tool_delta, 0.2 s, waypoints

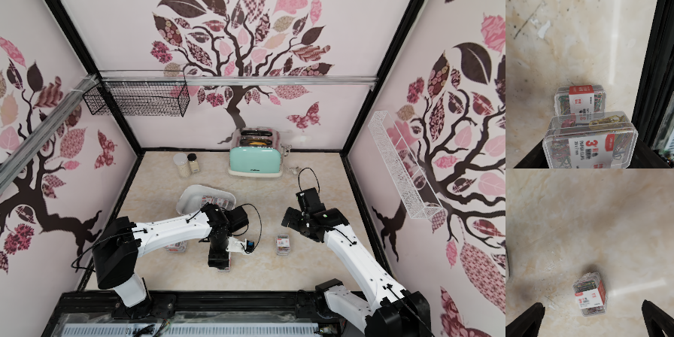R 163 746 353, -12 91 39, 91 26 -33, 93. L -111 804 260, 0 99 -13, -1 -13 -99, 69. Camera 890, 0 77 64, 100 0 0

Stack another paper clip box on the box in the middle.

R500500500500500500501 L502490527502502501481
